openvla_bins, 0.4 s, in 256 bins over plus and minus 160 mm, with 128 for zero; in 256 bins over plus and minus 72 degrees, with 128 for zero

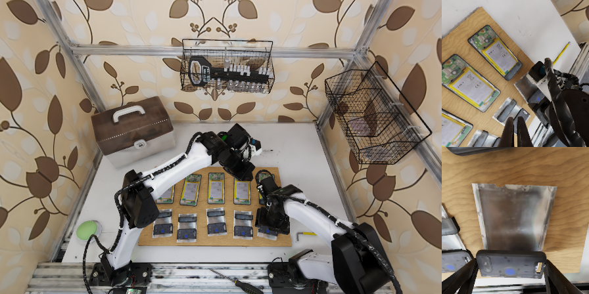R 181 305 841, -5 65 76, 97 20 -11, 72. L 103 110 804, 56 53 63, 58 29 -76, 2. Camera 894, 1 -61 -79

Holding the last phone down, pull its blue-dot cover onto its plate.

128 128 128 128 128 128 86 128 128 128 128 128 128 8
